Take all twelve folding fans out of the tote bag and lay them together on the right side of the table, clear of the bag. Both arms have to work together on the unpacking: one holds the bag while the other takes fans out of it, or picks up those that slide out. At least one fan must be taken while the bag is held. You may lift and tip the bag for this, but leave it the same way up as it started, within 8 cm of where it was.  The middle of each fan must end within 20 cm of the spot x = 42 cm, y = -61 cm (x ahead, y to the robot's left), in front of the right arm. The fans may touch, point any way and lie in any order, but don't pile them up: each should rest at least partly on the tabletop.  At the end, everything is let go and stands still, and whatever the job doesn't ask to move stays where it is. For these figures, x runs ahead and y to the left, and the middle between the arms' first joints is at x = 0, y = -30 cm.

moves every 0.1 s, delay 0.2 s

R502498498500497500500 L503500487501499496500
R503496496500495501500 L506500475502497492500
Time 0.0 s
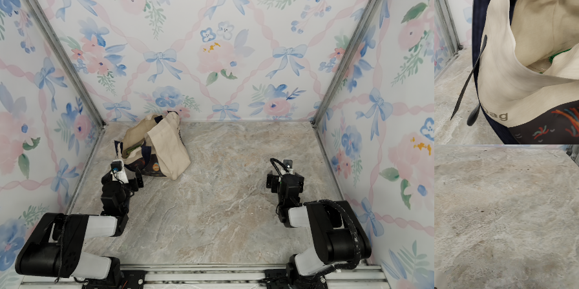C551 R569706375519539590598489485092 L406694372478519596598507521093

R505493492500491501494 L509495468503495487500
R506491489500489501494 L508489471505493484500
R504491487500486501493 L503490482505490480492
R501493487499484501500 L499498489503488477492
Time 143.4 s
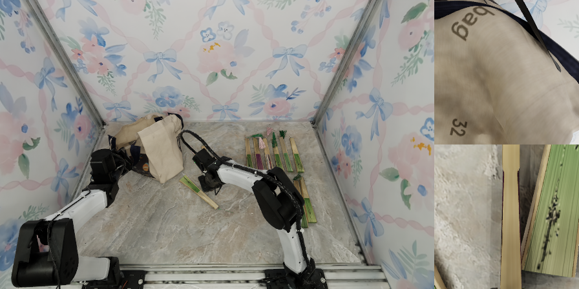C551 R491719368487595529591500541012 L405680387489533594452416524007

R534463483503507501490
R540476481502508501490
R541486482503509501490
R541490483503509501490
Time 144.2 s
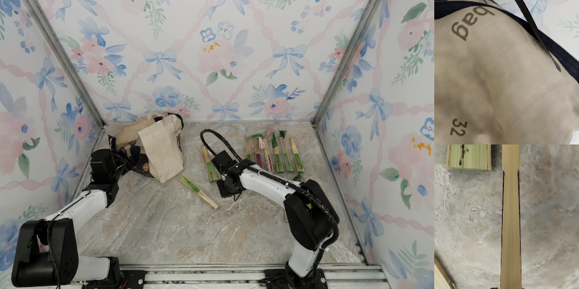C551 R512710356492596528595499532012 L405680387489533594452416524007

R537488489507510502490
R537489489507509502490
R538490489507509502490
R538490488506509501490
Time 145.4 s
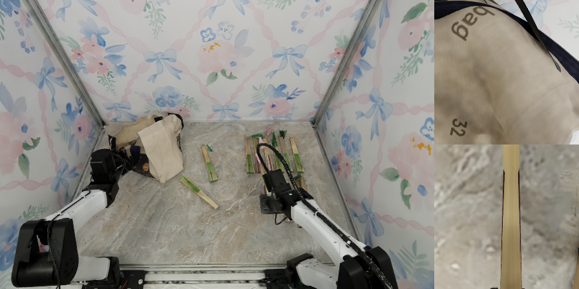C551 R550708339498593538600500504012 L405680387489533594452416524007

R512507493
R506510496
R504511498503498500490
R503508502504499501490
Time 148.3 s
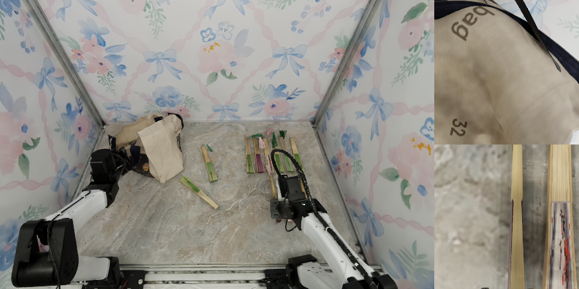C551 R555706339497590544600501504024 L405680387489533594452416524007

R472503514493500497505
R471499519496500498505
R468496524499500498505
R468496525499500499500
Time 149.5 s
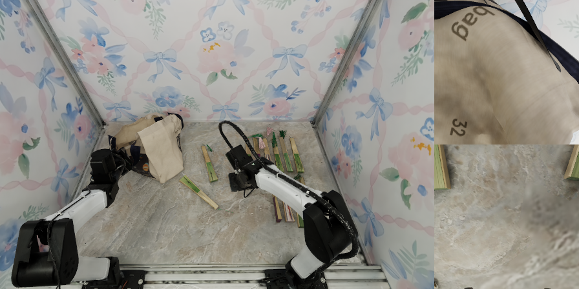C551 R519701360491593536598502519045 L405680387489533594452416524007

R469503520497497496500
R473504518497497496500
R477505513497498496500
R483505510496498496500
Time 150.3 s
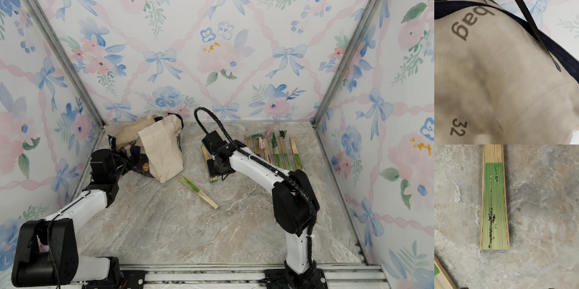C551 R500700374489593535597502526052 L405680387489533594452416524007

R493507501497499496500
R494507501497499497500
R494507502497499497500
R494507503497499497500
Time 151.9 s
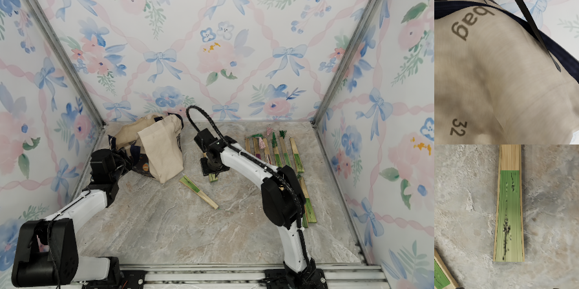C551 R495702376491594532596500528056 L405680387489533594452416524007

hold
hold
R497508513
R494517524
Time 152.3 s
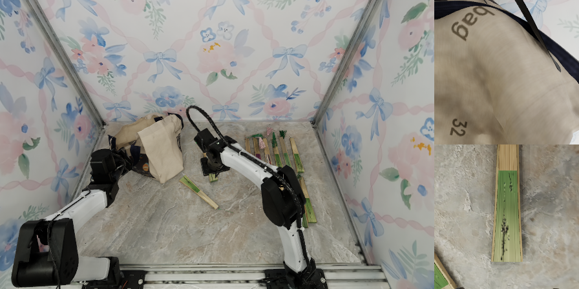C551 R495702376491594532596499528056 L405680387489533594452416524007

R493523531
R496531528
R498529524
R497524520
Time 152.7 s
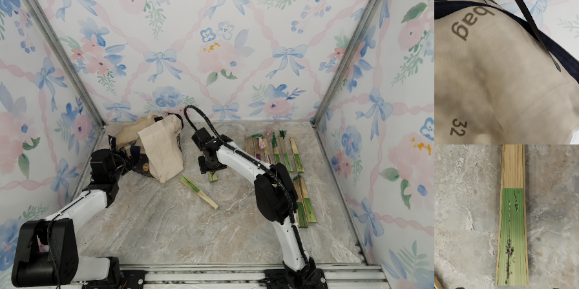C551 R492707381492595532596499528056 L405680387489533594452416524007

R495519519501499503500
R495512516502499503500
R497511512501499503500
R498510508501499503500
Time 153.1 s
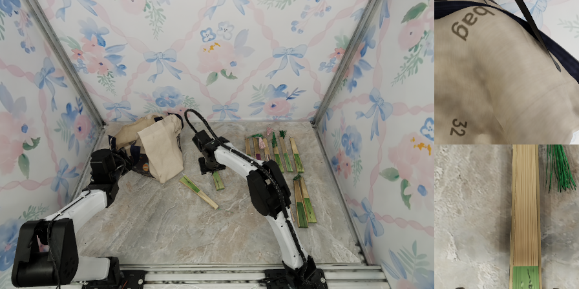C551 R492715386494595531596498527056 L405680387489533594452416524007

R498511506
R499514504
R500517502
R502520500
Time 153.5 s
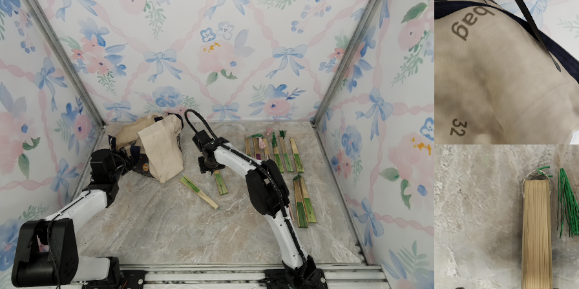C551 R491716388492594533596499527056 L405680387489533594452416524007

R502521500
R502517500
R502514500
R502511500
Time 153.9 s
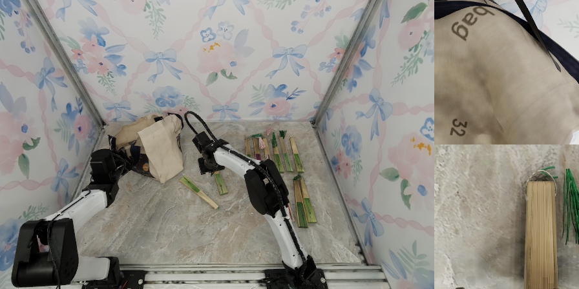C551 R491719389492594533596499527056 L405680387489533594452416524007

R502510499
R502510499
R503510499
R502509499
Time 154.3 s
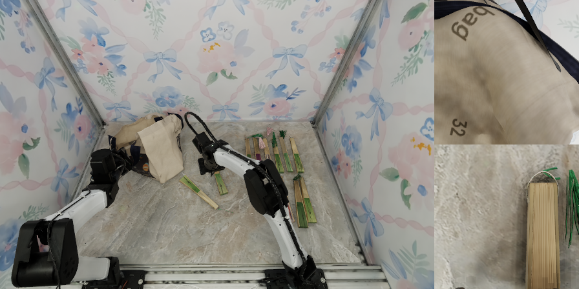C551 R491720389492594533596499527056 L405680387489533594452416524007

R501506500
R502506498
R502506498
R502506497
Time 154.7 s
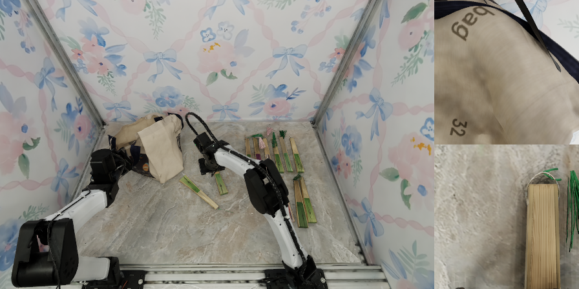C551 R491721389490594533596500528056 L405680387489533594452416524007

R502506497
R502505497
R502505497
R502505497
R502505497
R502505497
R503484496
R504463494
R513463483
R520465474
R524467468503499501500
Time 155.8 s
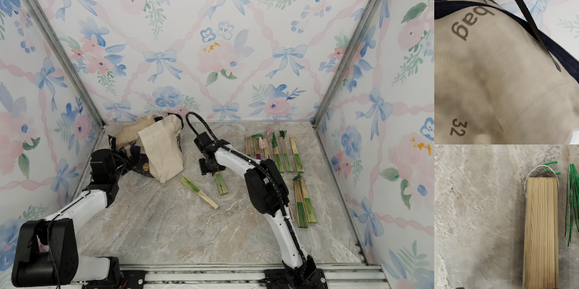C551 R492720388491595530596500528056 L405680387489533594452416524007

R514464482506499503500
R504470495509499505500
R500479501510499506500
R503488497508499504500
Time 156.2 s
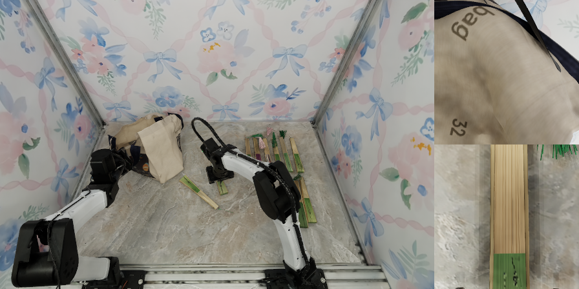C551 R500719376495597524596498528056 L405680387489533594452416524007

R500484501507499504500
R494479509509500505500
R494482510508500505500
R494485508507500504500
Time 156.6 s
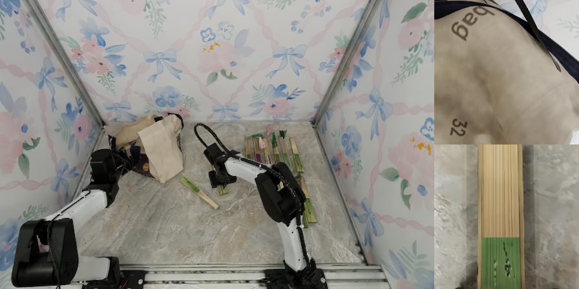C551 R503723373494597525596498529056 L405680387489533594452416524007

R495488507506500503500
R496490506506500502500
R497493505505500502500
R498496503504500501500
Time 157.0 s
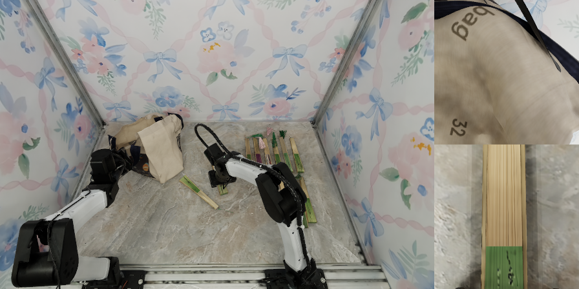C551 R502723375492596528596500529056 L405680387489533594452416524007

R499497502503500500500
R499497501
R499497501
R500497500
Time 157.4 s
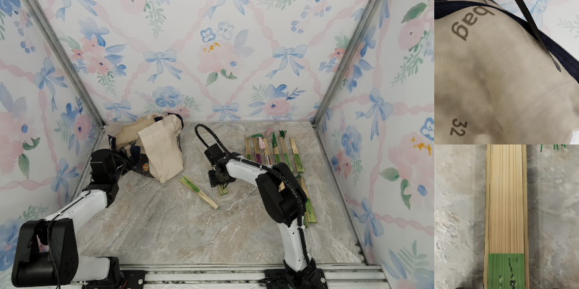C551 R501723376490595530596501529056 L405680387489533594452416524007

R500497500
R500497500
R500497500
R500497500
R500497500
R500497500
R501497500
R501497501
R501497501
R501497501
R501497500501500500460
R501497500501500500460
R502497500500500500463
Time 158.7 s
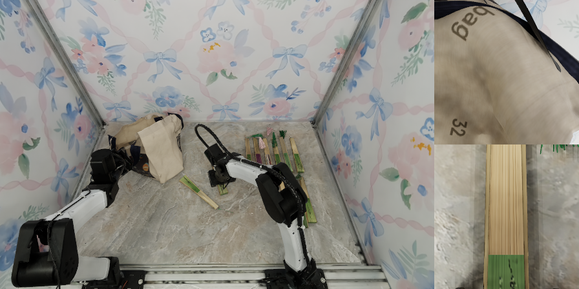C551 R501723376490595531596501529047 L405680387489533594452416524007

R501497499500500500472
R501497499500500500472
R500498499500500500472
R501498499
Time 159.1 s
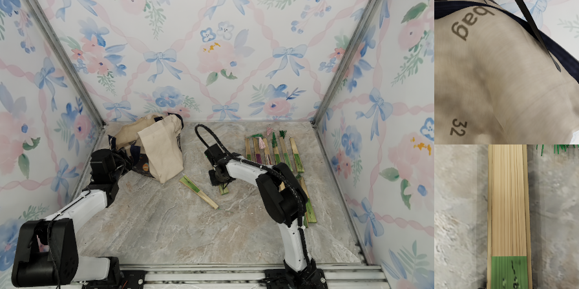C551 R501723376490594532596500529028 L405680387489533594452416524007

R501498499
R500498500
R499498500
R499497501
R499497501
R498497501
R498497501
R498497502
R499477501
R500456500
R511453494501502501490
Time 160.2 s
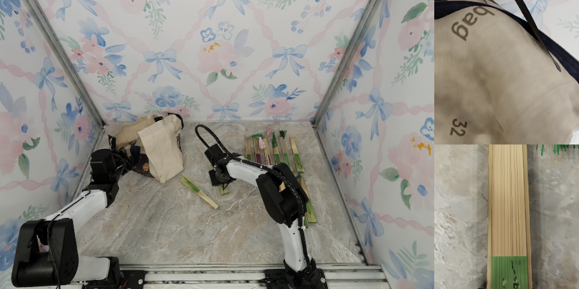C551 R502723376491594531596500529028 L405680387489533594452416524007

R520458490503505502490
R526473484502506502490
R533491480500507500490
R535502480500508500490
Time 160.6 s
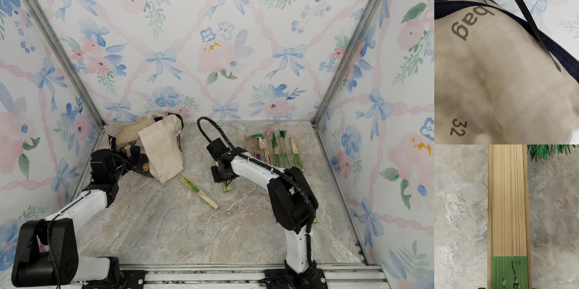C551 R506710372491594532596500528028 L405680387489533594452416524007

R534503481501508501490
R533500484503509502490
R530496488506509503490
R529496490506508503490
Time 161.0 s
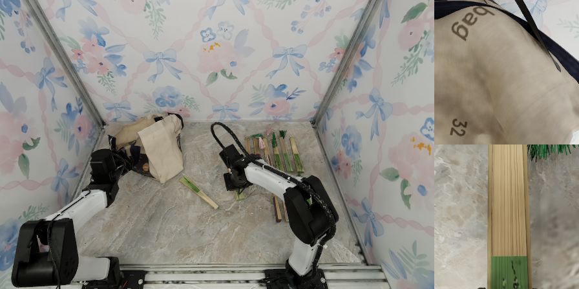C551 R519711362496596528598498522028 L405680387489533594452416524007

R530497489506508503490
R531498489506509503490
R530498488505508503490
R530502488505508503490
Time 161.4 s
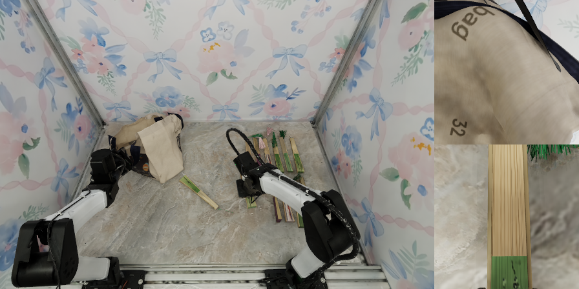C551 R531711355498595530599498514028 L405680387489533594452416524007

R528505490505508503490
R525508490505507502490
R515505496504505502490
R507508503505502502490
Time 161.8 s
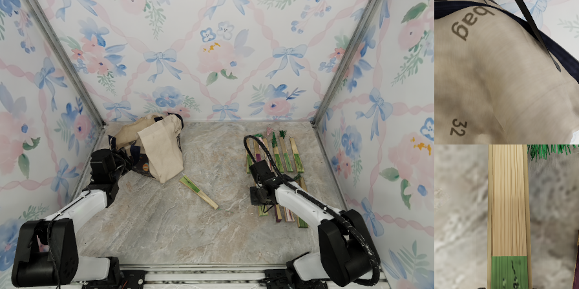C551 R543712348500595532600498504028 L405680387489533594452416524007

R503511507505500502490
R502514507504500502490
R501511508504500502490
R498507510505499503490
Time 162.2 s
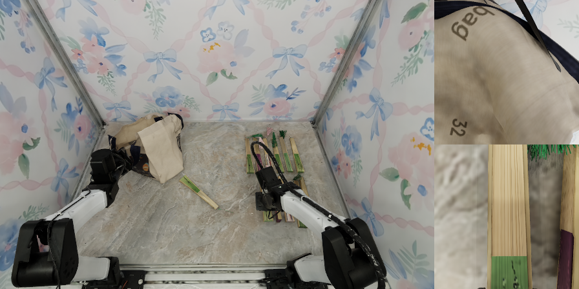C551 R547716344502595532600498501028 L405680387489533594452416524007

R497508510504499502490
R496509510503499502490
R495509510503499502490
R495511509503499502490
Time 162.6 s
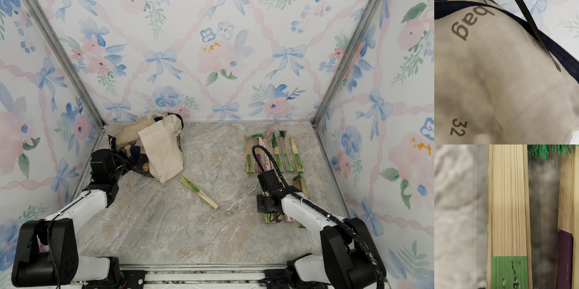C551 R548718344502594533600498500028 L405680387489533594452416524007

R496510507502499502490
R496507508
R496504509502499502490
R496503508
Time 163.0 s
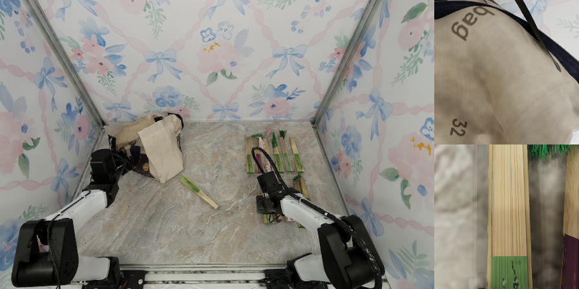C551 R548721344501594534600498501028 L405680387489533594452416524007

R496503507
R496503507
R496503505
R497501504
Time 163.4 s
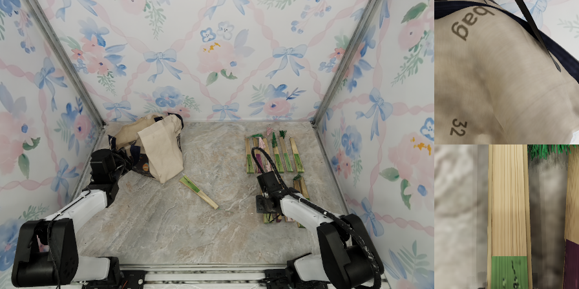C551 R548721345501594535600499501028 L405680387489533594452416524007

R498500502
hold
hold
hold
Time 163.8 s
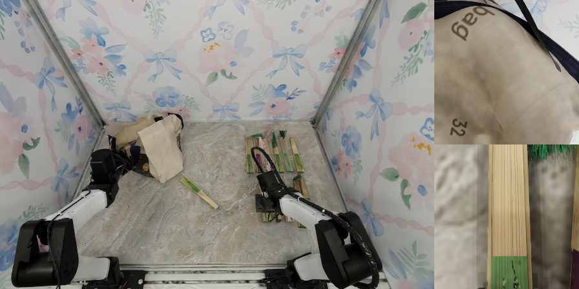C551 R547721347499593536600500501028 L405680387489533594452416524007

hold
R501501499500501500514
R501501499500501500512
R500481499500501500511
R499462500
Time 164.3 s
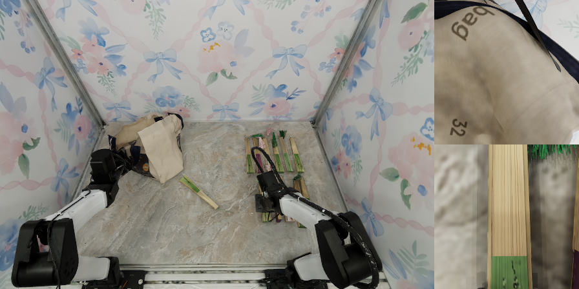C551 R547722347499593536600500502034 L405680387489533594452416524007

R489451503500500500500
R480449506
R473468501499493499500
R471484497496487498500
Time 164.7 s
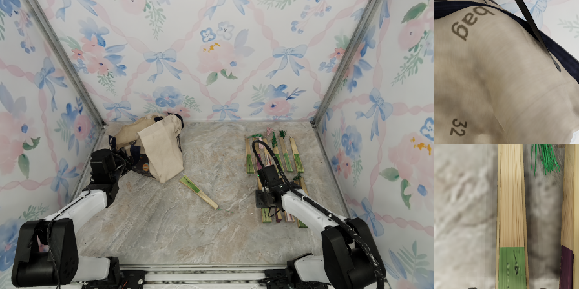C551 R545712349498593537600501502040 L405680387489533594452416524007

R467494499496485497505
R461494503497483497505
R456492506499483499500
R455490508500483500500
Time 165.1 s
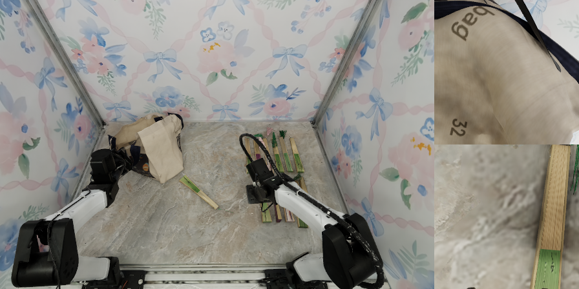C551 R535707349495594535599500514043 L405680387489533594452416524007

R455490509500484500500
R455490508499484500500
R454491508499483499506
R454491507499483499506
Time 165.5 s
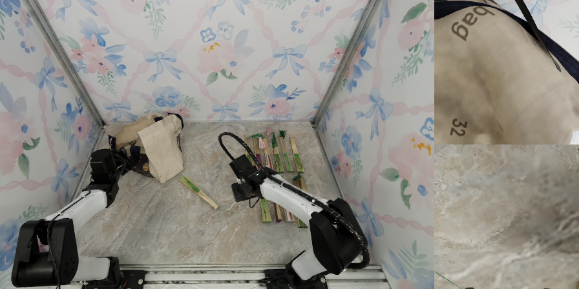C551 R521706352489594533595500531044 L405680387489533594452416524007

R456492506499483499500
R456492505499483499500
R455492505499482499500
R455493504499482499500
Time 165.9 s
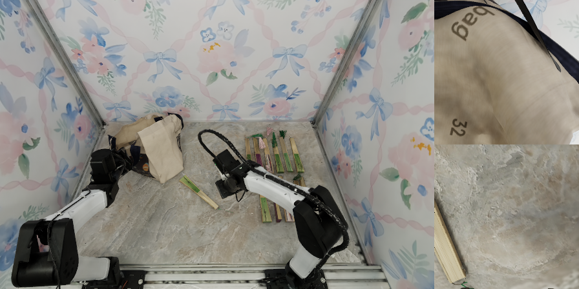C551 R507704356484594531589500546050 L405680387489533594452416524007

R458494503498483499505
R465495501498485499505
R471495499498487499500
R481496497498491499500
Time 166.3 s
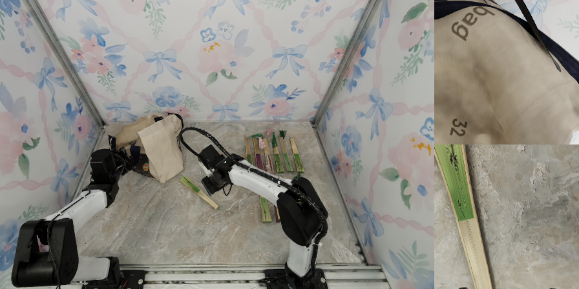C551 R493703359480594528580499560053 L405680387489533594452416524007

R483496496498492499500
R484496497498493499500
R484496497499493499500
R484497496499493500500
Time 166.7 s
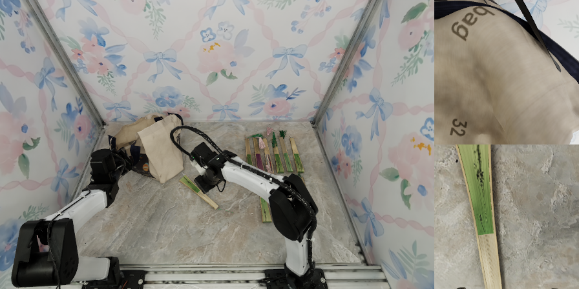C551 R487702360478594526575499566054 L405680387489533594452416524007

R486497496499494499500
R486497497499494499500
R486497497499495500500
R488497496498495500500
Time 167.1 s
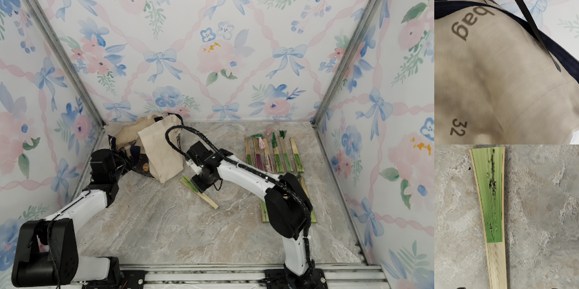C551 R484702360477594525572499570054 L405680387489533594452416524007

R491498495498496500500
R492497496499497500500
R494498495
R494498495
